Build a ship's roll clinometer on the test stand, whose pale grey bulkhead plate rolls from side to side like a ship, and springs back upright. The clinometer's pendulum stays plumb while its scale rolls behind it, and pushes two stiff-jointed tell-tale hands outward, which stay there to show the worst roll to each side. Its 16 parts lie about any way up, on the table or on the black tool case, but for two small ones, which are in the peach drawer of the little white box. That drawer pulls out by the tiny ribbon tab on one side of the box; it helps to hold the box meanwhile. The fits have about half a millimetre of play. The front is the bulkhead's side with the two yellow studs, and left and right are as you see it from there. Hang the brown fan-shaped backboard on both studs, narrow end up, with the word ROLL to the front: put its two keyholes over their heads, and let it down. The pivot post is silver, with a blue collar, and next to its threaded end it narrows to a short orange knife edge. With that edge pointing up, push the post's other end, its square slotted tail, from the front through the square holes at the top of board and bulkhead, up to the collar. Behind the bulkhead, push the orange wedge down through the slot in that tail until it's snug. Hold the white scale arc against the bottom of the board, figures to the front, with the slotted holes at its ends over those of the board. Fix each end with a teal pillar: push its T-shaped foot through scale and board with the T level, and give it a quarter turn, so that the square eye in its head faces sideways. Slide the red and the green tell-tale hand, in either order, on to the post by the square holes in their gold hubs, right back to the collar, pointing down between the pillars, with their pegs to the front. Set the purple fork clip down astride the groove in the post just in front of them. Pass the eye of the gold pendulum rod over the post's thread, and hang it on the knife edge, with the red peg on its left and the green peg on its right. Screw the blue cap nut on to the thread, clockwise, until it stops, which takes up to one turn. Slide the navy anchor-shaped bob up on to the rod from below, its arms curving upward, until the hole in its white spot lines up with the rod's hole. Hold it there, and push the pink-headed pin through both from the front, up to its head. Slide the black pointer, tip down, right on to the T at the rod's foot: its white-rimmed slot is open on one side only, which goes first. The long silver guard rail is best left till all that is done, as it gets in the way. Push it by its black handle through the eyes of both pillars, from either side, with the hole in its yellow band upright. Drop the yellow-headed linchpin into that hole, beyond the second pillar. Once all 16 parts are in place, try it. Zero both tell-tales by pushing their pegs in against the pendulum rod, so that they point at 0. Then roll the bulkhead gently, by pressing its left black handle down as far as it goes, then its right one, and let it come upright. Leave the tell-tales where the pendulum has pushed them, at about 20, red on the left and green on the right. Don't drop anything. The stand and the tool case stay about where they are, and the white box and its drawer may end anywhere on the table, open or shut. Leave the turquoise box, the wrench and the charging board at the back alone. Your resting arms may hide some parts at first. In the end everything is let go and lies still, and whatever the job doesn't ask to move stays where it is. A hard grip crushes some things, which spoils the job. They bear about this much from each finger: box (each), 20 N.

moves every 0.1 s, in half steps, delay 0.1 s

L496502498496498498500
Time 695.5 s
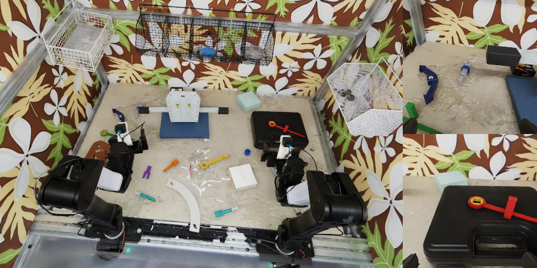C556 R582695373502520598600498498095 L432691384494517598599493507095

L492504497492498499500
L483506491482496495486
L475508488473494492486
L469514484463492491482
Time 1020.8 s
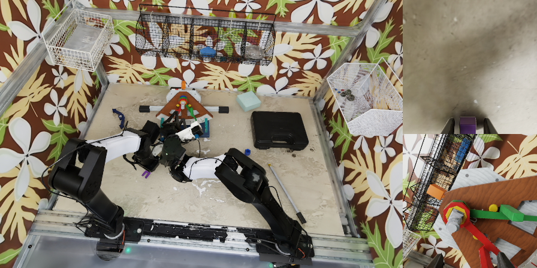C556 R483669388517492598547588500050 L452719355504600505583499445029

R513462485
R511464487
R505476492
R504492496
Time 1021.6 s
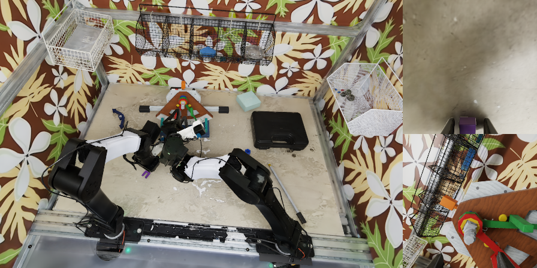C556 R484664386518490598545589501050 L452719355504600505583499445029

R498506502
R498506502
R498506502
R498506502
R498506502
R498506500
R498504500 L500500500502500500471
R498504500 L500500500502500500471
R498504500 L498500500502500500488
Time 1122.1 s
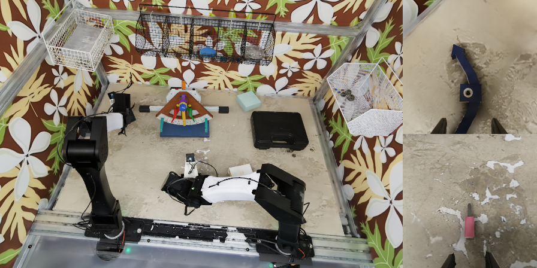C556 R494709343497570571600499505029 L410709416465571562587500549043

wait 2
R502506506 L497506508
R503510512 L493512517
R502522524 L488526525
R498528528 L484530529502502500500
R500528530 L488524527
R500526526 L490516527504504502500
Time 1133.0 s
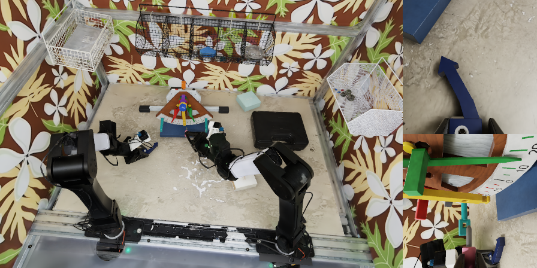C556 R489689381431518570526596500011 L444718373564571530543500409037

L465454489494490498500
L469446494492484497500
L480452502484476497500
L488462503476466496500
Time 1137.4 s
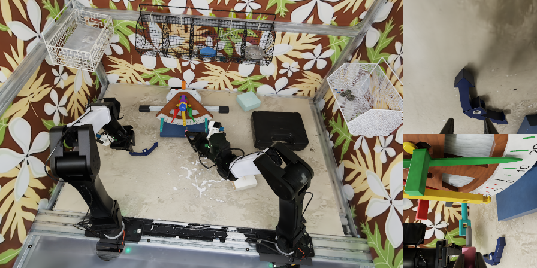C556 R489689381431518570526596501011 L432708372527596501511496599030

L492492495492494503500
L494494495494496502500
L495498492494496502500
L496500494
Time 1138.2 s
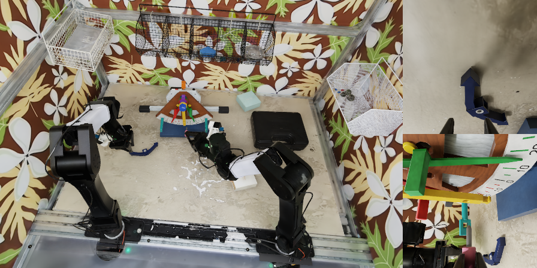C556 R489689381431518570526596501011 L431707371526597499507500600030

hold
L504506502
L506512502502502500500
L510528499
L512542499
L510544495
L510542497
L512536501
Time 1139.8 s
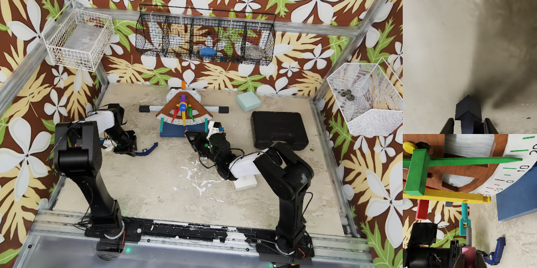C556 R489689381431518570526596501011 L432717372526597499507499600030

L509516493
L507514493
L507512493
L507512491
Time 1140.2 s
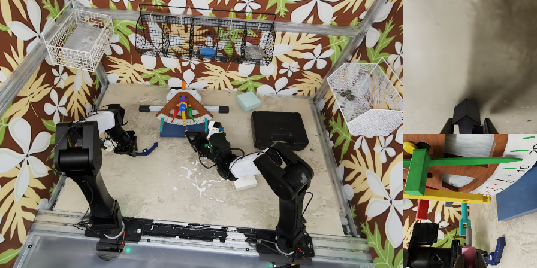C556 R489689381431518570526596501011 L432717372526597500507499600030

L507512491
L507510493
L504506498
hold
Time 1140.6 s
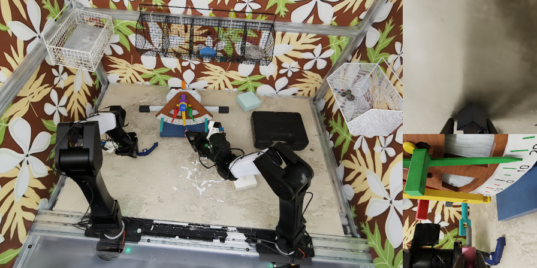C556 R489689381431518570526596501011 L433719371526597499508499600030

hold
hold
L500500498498500500470
L500500498498500500470
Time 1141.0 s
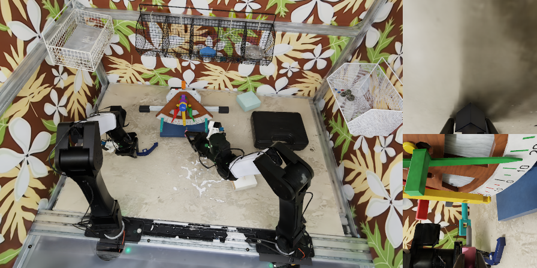C556 R489689381431518570526596501011 L433719371526597499508499600010

L500500498498500500490
L500500498498500500490
L500500498498500500490
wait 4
L498490500
L494480500
L500464502504502502490
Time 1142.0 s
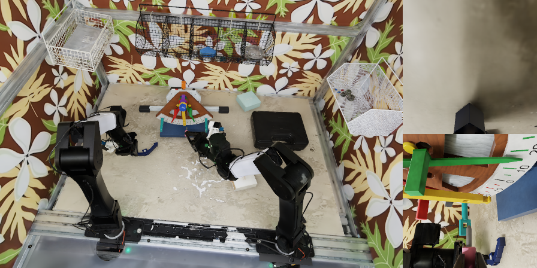C556 R489689381431518570526597501011 L433719371525597498507500600011

L506450505510504503490
L526448518528510504490
L544446529545514506490
L557452538557516507490
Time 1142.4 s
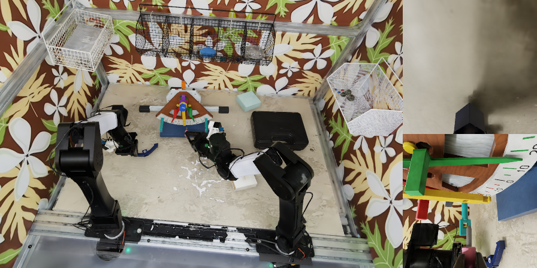C556 R489689381431518570526597501011 L436716370521598500512497599011

L562462545563516507490
L561468555567514507490
L559466565571512504490
L560458571573512504490
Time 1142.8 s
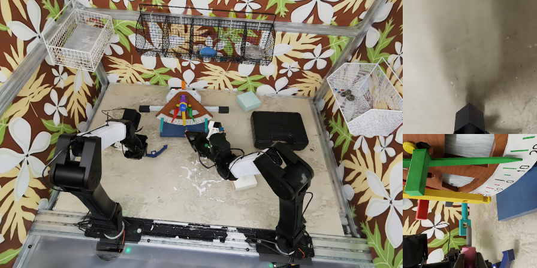C556 R489689381431518570526597501011 L447716369517597520526476594011

L563450579576512502490
L565446581578512502490
L567442581580512500490
L565438579582510499490
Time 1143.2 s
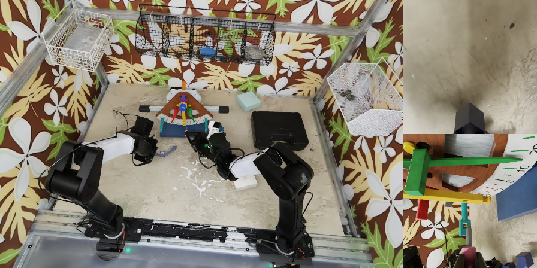C556 R489689381431518570526597501011 L455716373516591539536458583011

L560438577580508498490
L558436574580508498490
L556434570580508498490
L558430570580508498490
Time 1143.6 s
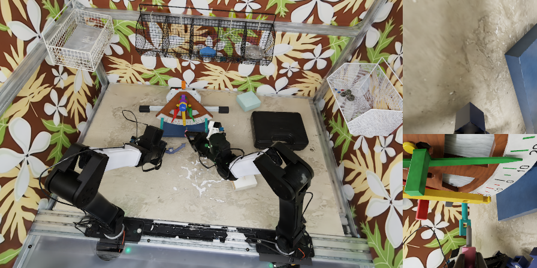C556 R489689381431518570526597501011 L463715377517577562542438566011

L560428569582508497490
L553422566582508497490
L547418560582506497490
L535410557580504498490
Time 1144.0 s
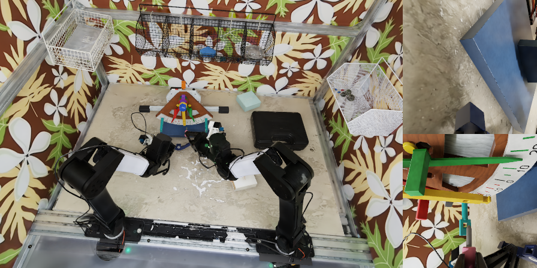C556 R489689381431518570526597501011 L471715383519558579548424544011

L528402554580504498490
L522394552580504496490
L520386553582502495490
L514388551570502492490
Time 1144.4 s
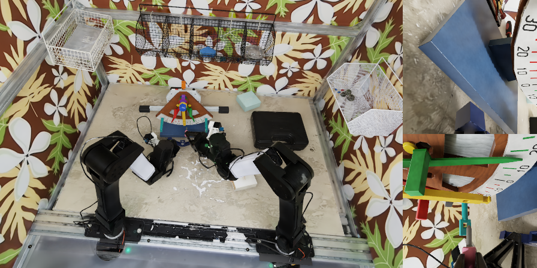C556 R489689381431518570526597501011 L474714388520538590554419523011

L510388545557500489490
L507392542547498486490
L508396544543498484490
L505402540541498483490
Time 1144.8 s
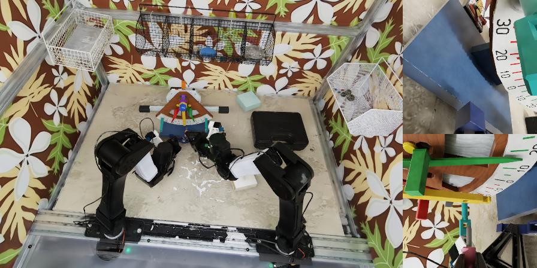C556 R489689381431518570526597501011 L476711391521529593557419513011

L503406540537498483490
L505410538535500483490
L507410536533500481490
L508412529533500481490
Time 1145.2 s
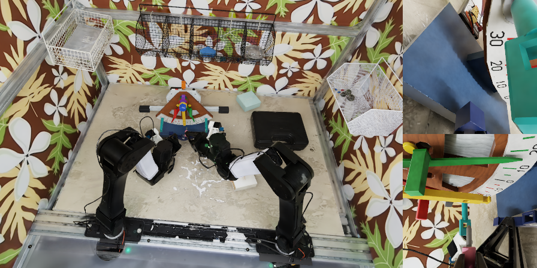C556 R489689381431518570526597501011 L475710394519527594557418512011

L510414523531502483490
L510414521531502483490
L510414521531502483490
L510414521531502481490
L510416519531502481490
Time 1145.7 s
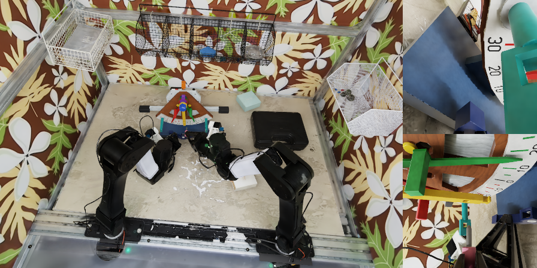C556 R489689381431518570526597501011 L475709394519526595556418511011

L507424515527502484490
L507436511523500486490
L505448508519500488490
L504456506515500491490
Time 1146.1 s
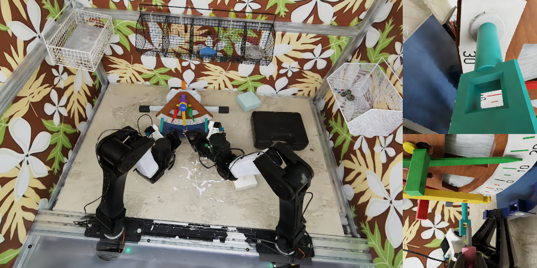C556 R489689381431518570526597501011 L475704396521517596553415504011

L502470502509500493490
L500484500506500496490
hold
L500506498
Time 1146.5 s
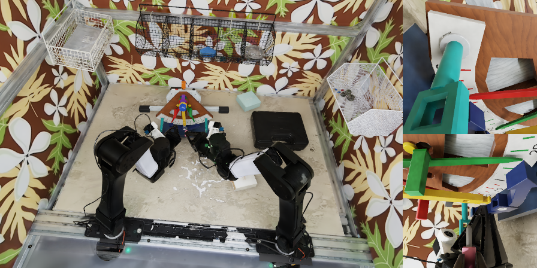C556 R489689381431518570526597501011 L476698397521511597549413499011

L500512498
L500512498
L500512498
L500512498
L500512498
L500512498
L500512498
L500510498
L500510500494500502490
L500508500494498502490
L500506500494498502490
hold
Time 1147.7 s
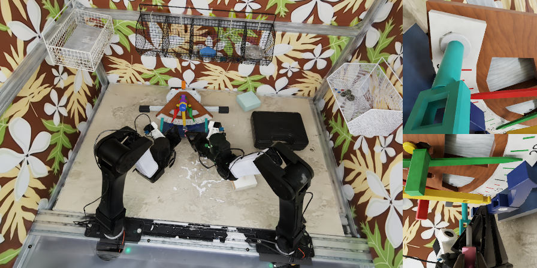C556 R489689381431518570526597501011 L476700397521513597551414501011

L498492502
L498484502
L500480504
L500474504
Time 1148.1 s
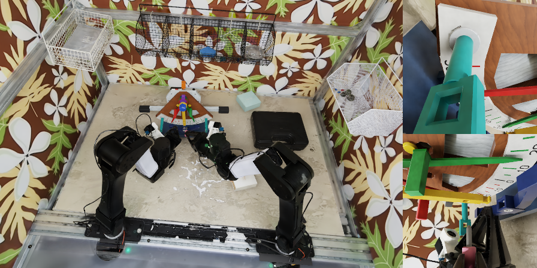C556 R489689381431518570526597501011 L476702396521516597552415503011

L500468504
L498464504504498496490
L498466504504498496490
L498470504504498496490
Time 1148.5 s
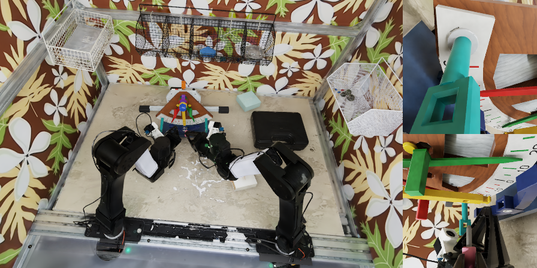C556 R489689381431518570526597501011 L476700396521516597552415503011

L500476504
L500478504
L500476504504498496490
L500476504504498496490
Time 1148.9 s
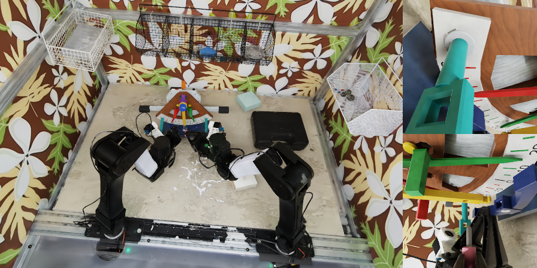C556 R489689381431518570526597501011 L476700396521516596552415503011

L500476504504498496490
L500482504
L500492504
hold
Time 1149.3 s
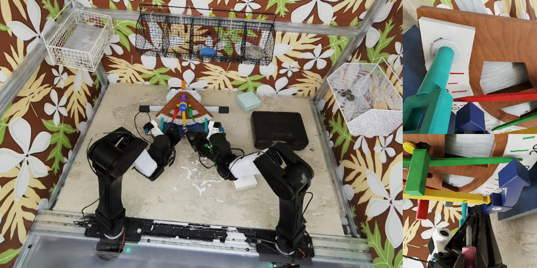C556 R489689381431518570526597501011 L476697397521514597550414502011

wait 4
L500500500
L502498500
L502494500
L502490498
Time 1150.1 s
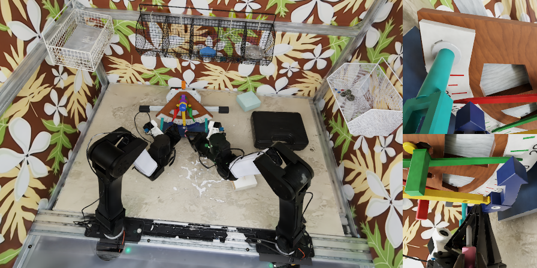C556 R489689381431518570526597501011 L476697397520515597551414503011

L502486498
L502482498
L502482498
L502484498
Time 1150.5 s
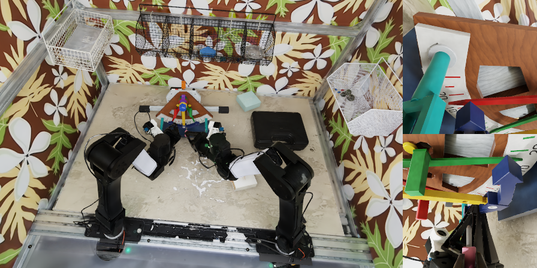C556 R489689381431518570526597501011 L475695397520514597551414503011

L502484500
L504484500
L504486500
L502490498
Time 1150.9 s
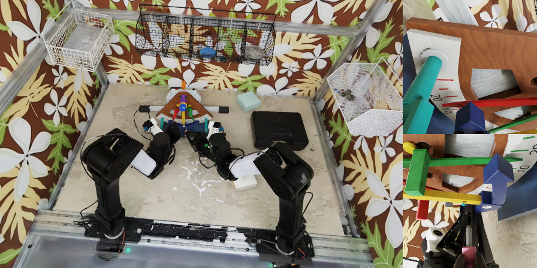C556 R489689381431518570526597501011 L475694397520514597551414503011

L502494498
L502496498
L502496498
L502494498
L502494498
L502496498
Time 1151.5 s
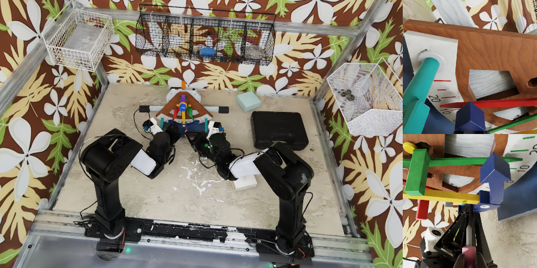C556 R489689381431518570526597501011 L475693397520514597551414503011

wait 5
L500498500
L502494500
L502488500
L500484500
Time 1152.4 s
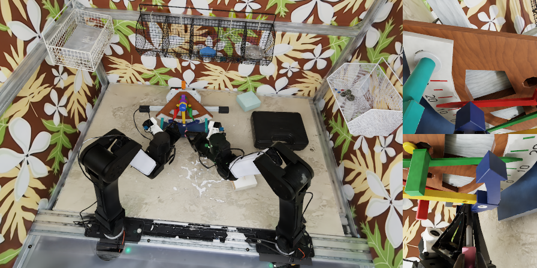C556 R489689381431518570526597501011 L476692397520514597551414502011

L500482500
L500484500
L500486502
L500488502
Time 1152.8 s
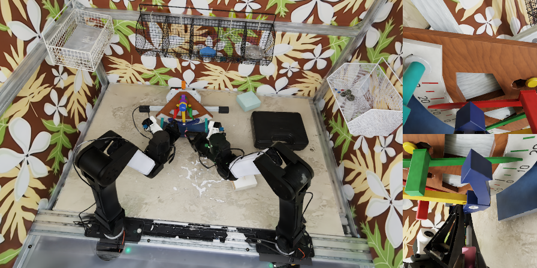C556 R489689381431518570526597501011 L476690396520514597550414502011

L500490504
L502490504
L502492504
L502492504
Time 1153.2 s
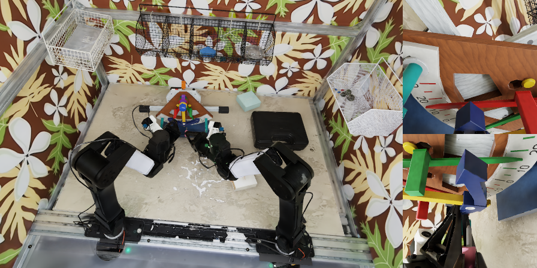C556 R489689381431518570526597501011 L476689396520515597551414502011

L500492504
L500492506
L500492506
L500492504
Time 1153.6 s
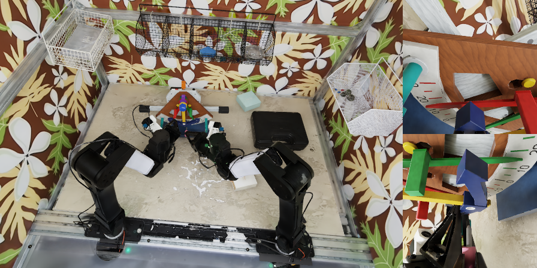C556 R489689381431518570526597501011 L476689397520515597551414502011

L500494502
hold
hold
hold
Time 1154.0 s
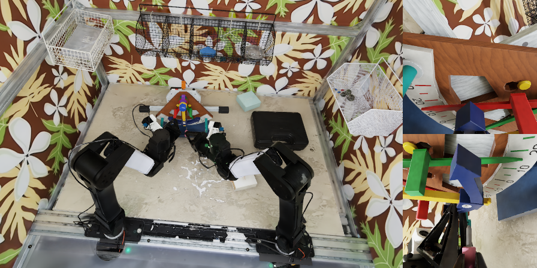C556 R489689381431518570526597501011 L476688397520514597551414502011

hold
R498500504
R495500506498500500490 L500498500
R491500513496500500490
R487498517
R486500519494500500490
R487508519494500498490
R489516519492500499490
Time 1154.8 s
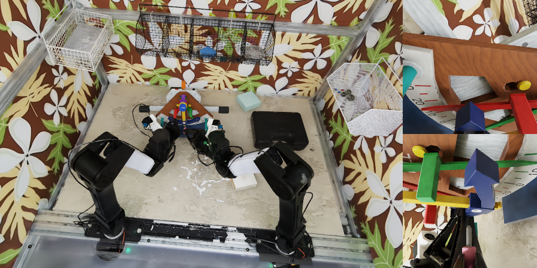C556 R487686383431517570525597501011 L476688397520514597551414502011

R493522517492500497490
R495528514492500497490
R497532510492500495490
R497532508492500497490
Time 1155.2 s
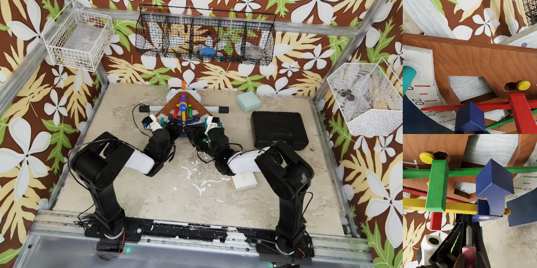C556 R487685384431517571524597501011 L476688397520514597551414502011

R495530508494498496490
R495526508494500496490
R495526508494500496490
R496522504
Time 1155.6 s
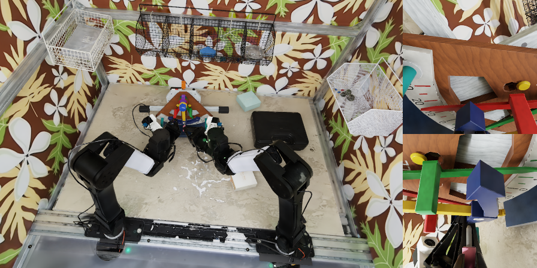C556 R486687385431519570525597499011 L476688397520514597551414502011

R498514502
R500506500
hold
hold
